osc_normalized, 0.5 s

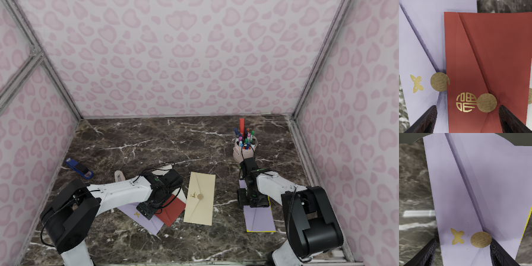R 251 -266 20, 6 -6 -100, -1 -100 6, 68. L 254 122 32, 22 22 -95, 78 -63 3, 77. Camera -106 -57 917, 63 -1 -78, -2 -100 0

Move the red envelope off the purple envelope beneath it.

[0.000, 0.000, 0.000, 0.000, 0.000, 0.000, -0.53, -0.002, 0.004, -0.067, 0.000, 0.000, 0.000, -0.70]
